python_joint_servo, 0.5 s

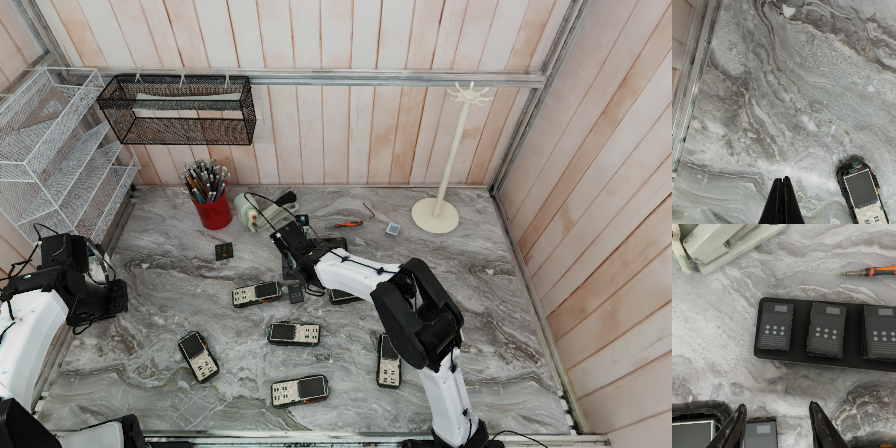R joints 43 120 85 -21 18 31, 420 6 68, 60 14 -79, 13 -99 -8, 47. L joints 16 70 56 -54 0 -1, 262 384 140, 35 11 -93, 29 -96 0, 0. Camera -120 -73 870, 64 -1 -77, -1 -100 0
right.servo_j([0.745, 2.087, 1.492, -0.364, 0.316, 0.533])
right.gripper.move(0.047)
left.servo_j([0.276, 1.222, 0.973, -0.936, 0.006, -0.009])
left.gripper.move(0.000)

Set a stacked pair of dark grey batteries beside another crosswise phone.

right.servo_j([0.620, 2.340, 1.945, -0.684, 0.325, 0.572])
right.gripper.move(0.049)
